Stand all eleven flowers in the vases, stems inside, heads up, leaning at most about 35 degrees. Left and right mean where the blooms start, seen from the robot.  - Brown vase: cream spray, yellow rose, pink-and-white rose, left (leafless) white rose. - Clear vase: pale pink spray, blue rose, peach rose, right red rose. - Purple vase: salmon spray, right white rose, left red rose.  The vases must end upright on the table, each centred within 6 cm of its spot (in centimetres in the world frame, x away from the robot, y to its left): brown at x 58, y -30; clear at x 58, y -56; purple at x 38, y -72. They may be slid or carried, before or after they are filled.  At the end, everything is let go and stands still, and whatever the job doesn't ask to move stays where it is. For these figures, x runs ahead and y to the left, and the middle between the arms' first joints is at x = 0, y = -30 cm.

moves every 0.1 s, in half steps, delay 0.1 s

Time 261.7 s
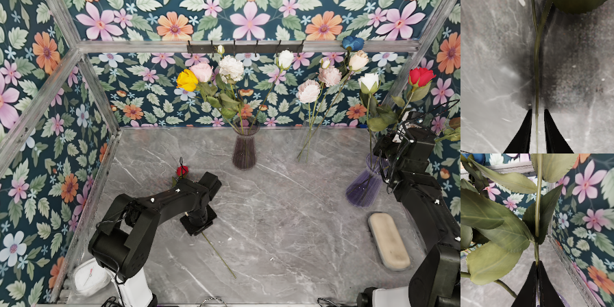C551 R623650389525537589594513469008 L469718344501600500578499562017

R500500500499500501518 L501502499500500500491
L500502500500500500493
L500502500500500500495
L501502499500500500495
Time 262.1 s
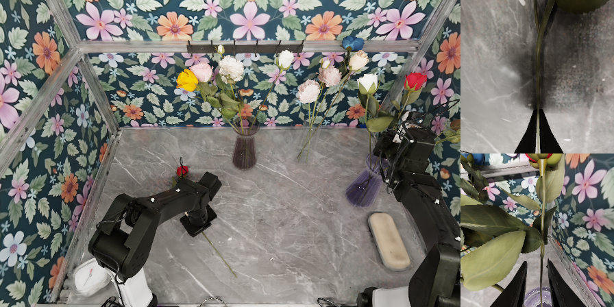C551 R623650389525537589594513469030 L469718344501600500578499562004

hold
hold
hold
hold
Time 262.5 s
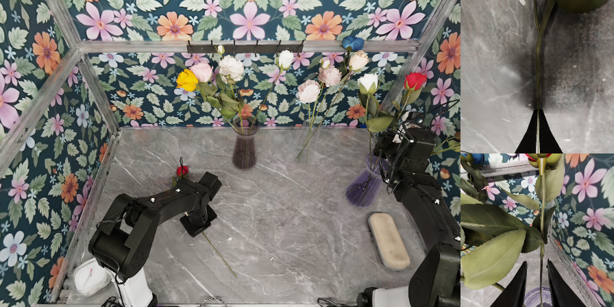C551 R623651389525538589594513468030 L469718344501600500578499562003

R499496501 L500502500500500500504
R499494501
R499494501
R499494501
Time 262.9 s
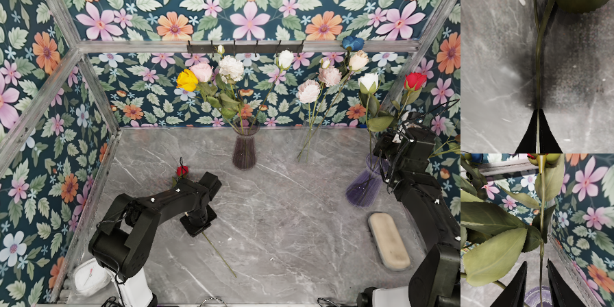C551 R623651389525538589594513468030 L469718344501600500578499562004

hold
hold
hold
hold
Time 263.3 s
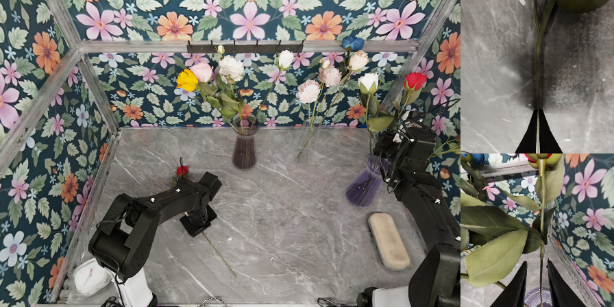C551 R623650390525538589594513468030 L469718344501600500578499562004

hold
R494498473500500500516 L497472503511500509500
R486494447500500500516 L496442507521500516500
R484494446500500500509 L493440507522498518500
R480494433 L491416514532500522500
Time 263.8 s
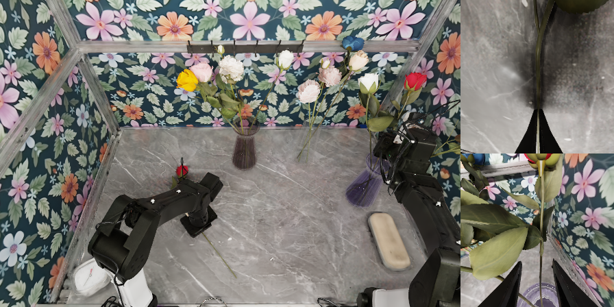C551 R622649385525537589594513468046 L470716343497600503579501562004

R481502430 L487400521538498525500
R483516436 L489404524536498524500
R473514434496494501500 L495392530542500524500
R464510433497490500500 L498388530546504525500
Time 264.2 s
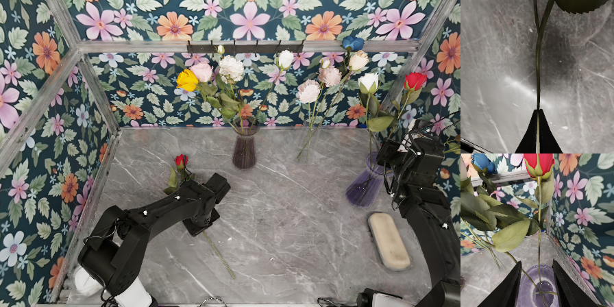C551 R620645376525535590594513469046 L470706344487598516580500561004

R465516445496490501500 L497406523539502521500
R447512453499476501500 L504402524543508519500
R429512463499464501500 L509398527546510520500
R409516465500450503500 L522388529552518523500
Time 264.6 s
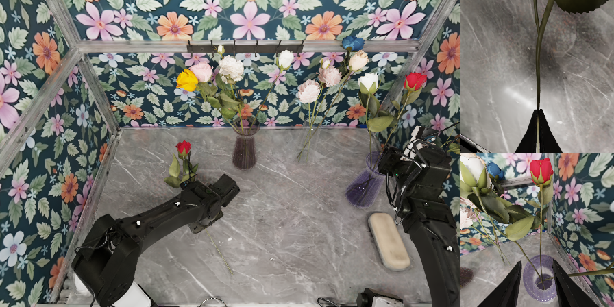C551 R616643369521534592595514473046 L471698344480594529582500557003

R397508471501442501500 L532380531556520521500
R392506476504438502500 L530378532558522520500
R389508479504436499500 L527378532559522521500
R387510477504434499500 L527378532559524518500
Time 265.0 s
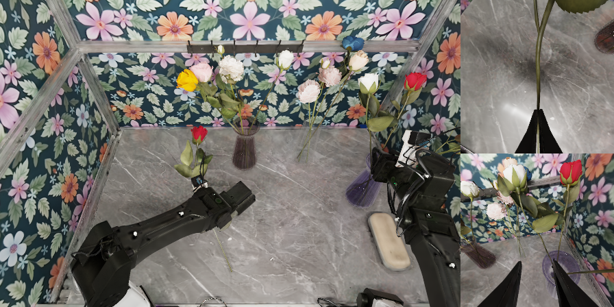C551 R603641367496530595599517499046 L478686345476582552590499544003

R386504476507434499500 L532376533562528516500
R387498475508434500500 L536376532561530511500
R388496472511434500500 L537378531561532509500
R390492472513434499500 L535390528556534507500
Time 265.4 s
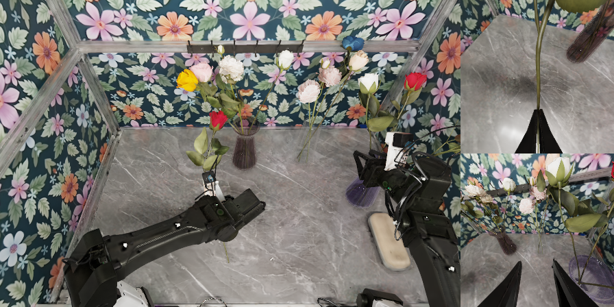C551 R589640366468528591594519527046 L484675347482567572596496527003

R392490470516434499500 L535396525555536506500
R392492470514434500500 L538396525554538501500
R393492472514436500500 L543394522554540496500
R395490470514436500500 L546396522551542490500
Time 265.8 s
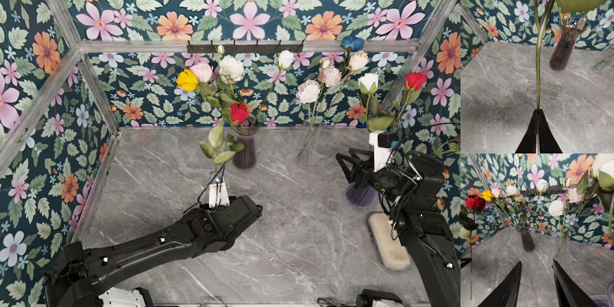C551 R576638365446523581584518551046 L487669349494555584600497509003

R398486468516436499500 L549396520550544486500
R399480466518436499500 L552398517546548481500
R400472465520436500500 L553398515543550478500
R402468464521436502500 L551396515543550476500
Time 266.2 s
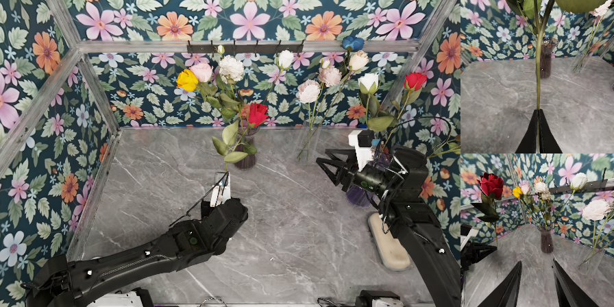C551 R560638365425520563565518573046 L493664350514541590599497486003

R406468462521438502500 L551394513542552474500
R408472461521438502500 L554392507543554473500
R408474461521438502500 L552390503543556473500
R406476462518444502500 L552386500546556473500
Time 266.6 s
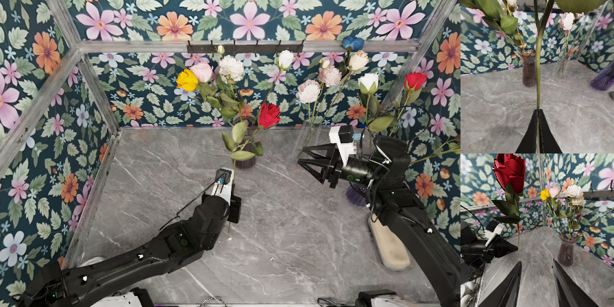C551 R542633363408514536538513592046 L498661352539530587592495460003

R408480464517448503500 L551382496547558471500
R409484468516458502500 L550378494549558470500
R411488477513466502500 L548380490549558470500
R441494484510478502500 L540396487542544477500
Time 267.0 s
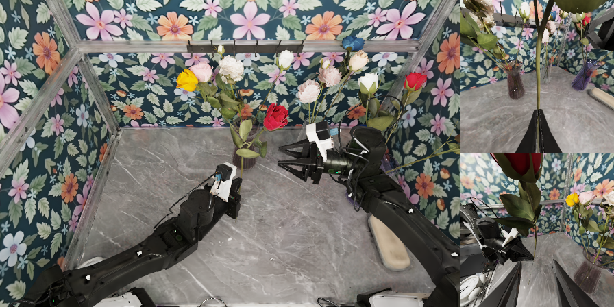C551 R526630360402511515516508598046 L503655355561518577579493439003

R446496490508488500500 L529408484536530480500
R452500496507494502500 L517414483530518482500
R445498497506496500500 L507420490526510484500
R460502502 L502428493524506485500
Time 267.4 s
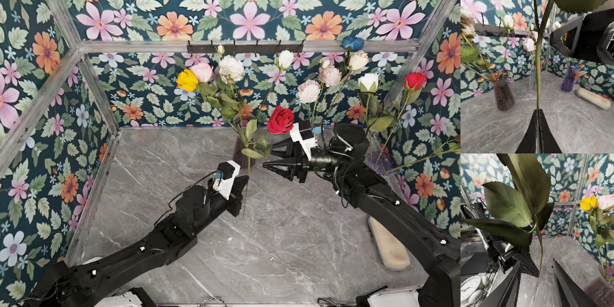C551 R517629359401510508508506600046 L507653353570512570571494430003

R470502506 L499430496523504486500
R473502506 L497434497522502485500
R470504503 L496442498517500486500
R473506504 L496450498514500489500
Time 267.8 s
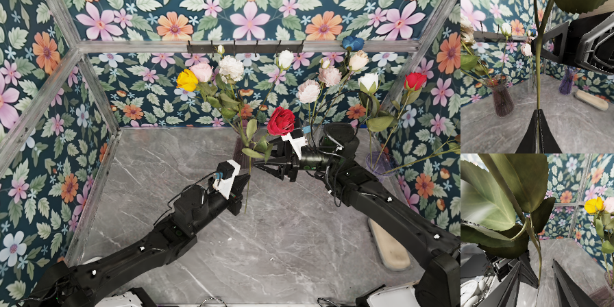C551 R513629359401510508509505599046 L507649353571507570570496429003

R476508504 L496464498509500492500
R479506504503500500500 L497476500504500496500
R477504502 L501486501
R479504501 L501492501
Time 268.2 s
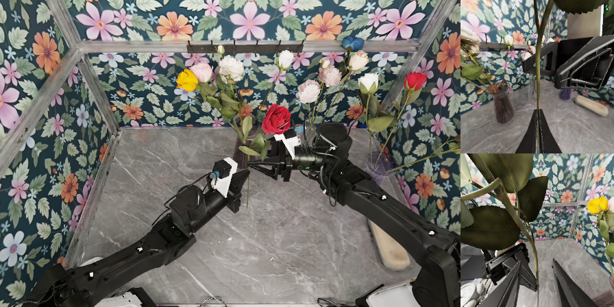C551 R509629360401511508509505599046 L507644353572501570570497428003

R484502501
R492502500 L501506501
R494502500 L501508501
R496502498 L501508501
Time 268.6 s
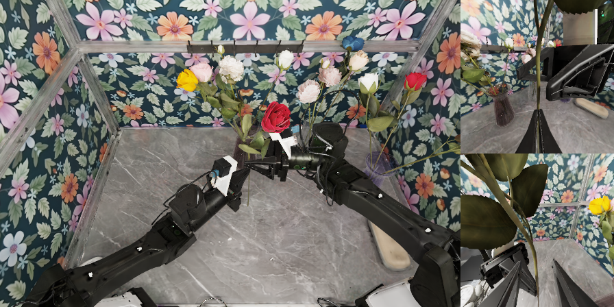C551 R508629360401510508509505599046 L507643353572500570570497428003

R496502498 L501508501
R496502498 L501508501
R496504498 L500508500
R496504498 L500506500
R497504500 L500504500
R500504500
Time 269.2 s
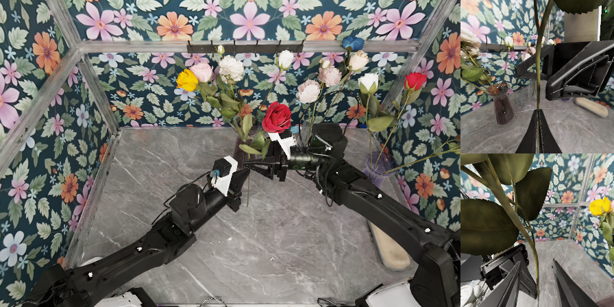C551 R507629360401510508509504600046 L507644353572501570570497428003

hold
hold
hold
R500504500500500500494
R500502500500500500494
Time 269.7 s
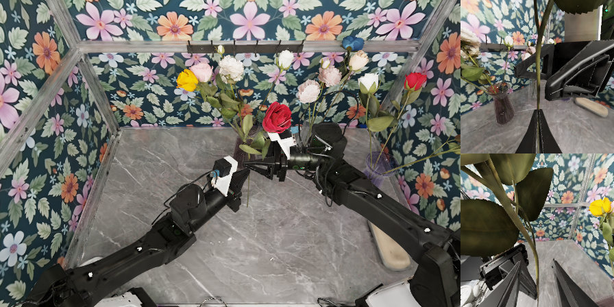C551 R507629360401510508509504600044 L507644353572501570570497428003

R500504500500500500489
R500504500499500499489
R500504500499500499489
R500504500499500499489
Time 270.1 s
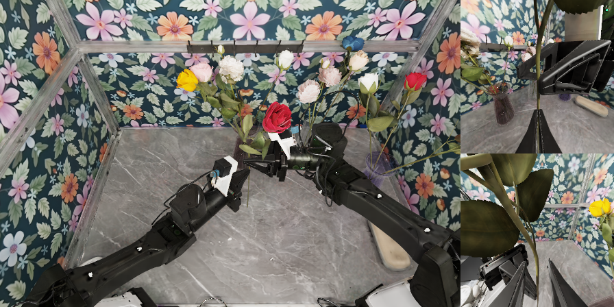C551 R507629360401510508509503600029 L507644353572501570570497428003

R500504500499500499489
R500504500499500499489
R500504500497500500490
R500504500497500500492
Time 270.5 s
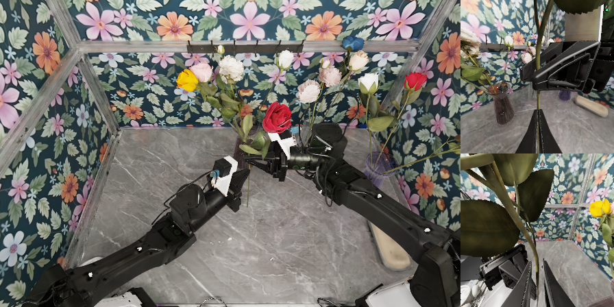C551 R507629360401510508509502600014 L507644353572501570570497428003

R500504500497500500494
R500504500497500500495
hold
R500504500
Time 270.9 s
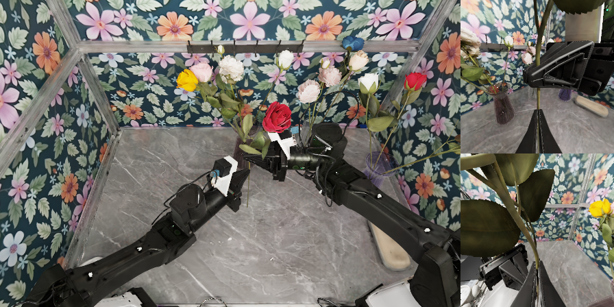C551 R507629360401510508509502600004 L507644353572501570570497428003

hold
R500504500
R500504500499500499504
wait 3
L500500500501500499528
L500500500501500499527
L500500500501500499517
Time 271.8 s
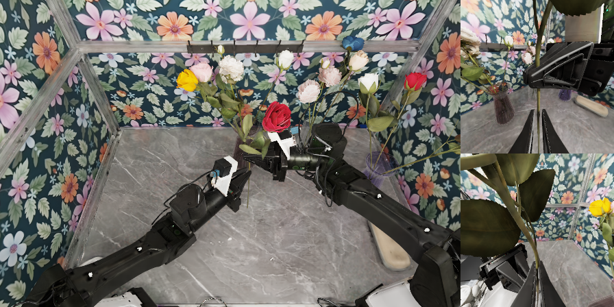C551 R507630360401511508509504600004 L507644353572501570570497428029

hold
R500496500
R500496500 L500504500
R500496500 L500506500
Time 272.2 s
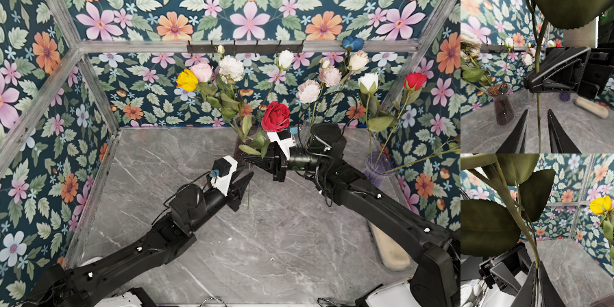C551 R507630360401511508509504600004 L507643353572500570570497428029

R500496500 L500506500
R517474515 L483508483
R530454529 L465508467
R530448529 L464506465
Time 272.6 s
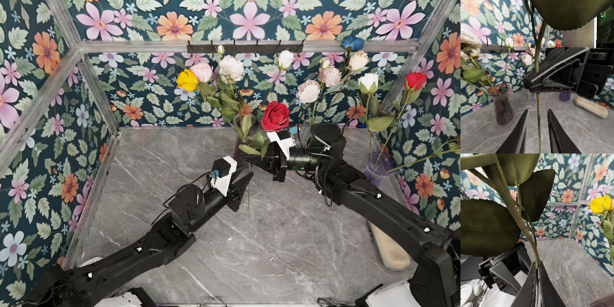C551 R508630361401511509509505599004 L506644352572500570570497428029

R540436531506508503500 L459504462497498503500
R543438528504512502500 L457514464494498506500
R539444524501512501500 L458530468490498510500
R546440528506524503500 L447538470487494512500
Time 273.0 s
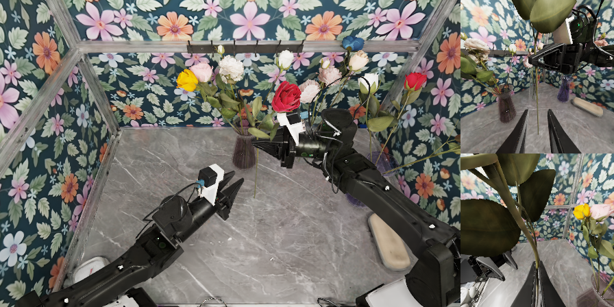C551 R514622367402511514515504599004 L499640345571495570570497429029

R547444529506534503500 L440544472483492514500
R553442532508544503500 L430556473478488518500
R560426531513552505500 L426562474475486521500
R563418531515556507500 L426570477471484525500
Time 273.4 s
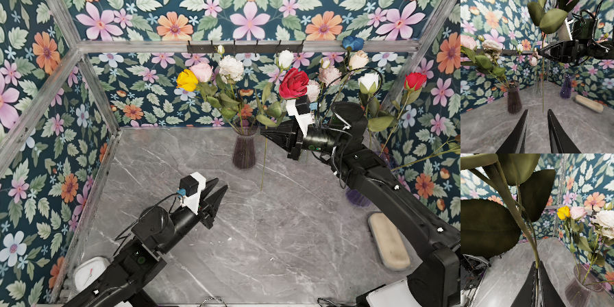C551 R520619373405511529529504596004 L488640340567497574574497433029

R564416533517558506500 L427580478467484526500
R566418537517558506500 L427584478465484527500
R568420540515558507500 L424578475467486526500
R570418539515560507500 L424574473468486525500
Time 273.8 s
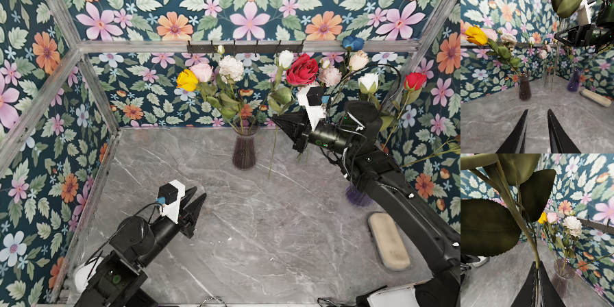C551 R529612378417509555555501584004 L473646336558509581582496442029

R573416536517560506500 L426562468470488523500
R576412533518560505500 L430550464473490521500
R576408530520560506500 L433544462474492519500
R574408526520560506500 L460534466480500514500
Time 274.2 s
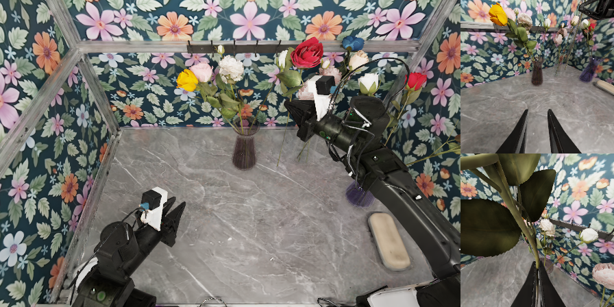C551 R539606385435507576576498565004 L459652333545522586589498454029

R573410524520560506500 L491526470484508510500
R573412524520560506500 L515518475489514505500
R574416529520560506500 L516506482493512504500
R574428540517560506500 L510500485497508503500
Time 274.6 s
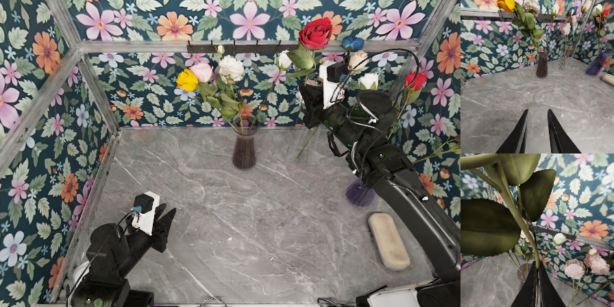C551 R546598387455502589589496545004 L456655332544529585589497455029

R575438547514560506500 L507496487498506504500
R576450554513556505500 L504496490500506503500
R575456556513552505500 L503498494
R572466558514542503500
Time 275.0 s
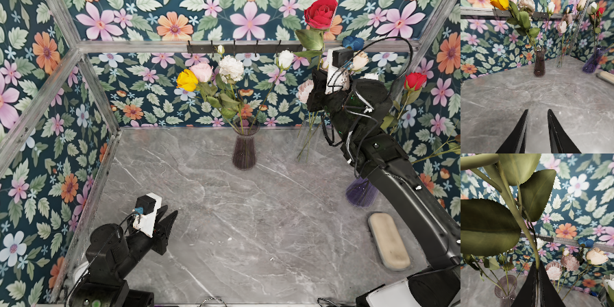C551 R555594394479499598598495521004 L458655330547530583587498451029

R571472560515534505500
R557464537517524506500
R547458529520518506500 L497498503
R538448522521512508500
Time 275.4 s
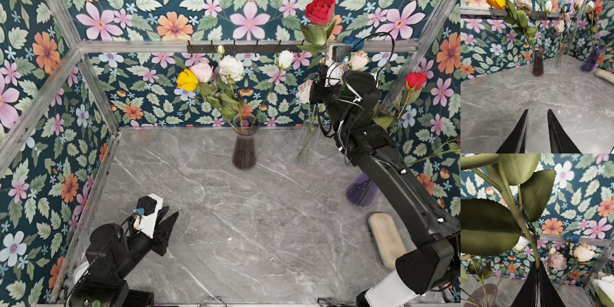C551 R563600405496502600600493504004 L458655330548530582587498450029

R536444524524510508500
R531446518522508506500
R527452513520506506500
R522448509520506506500
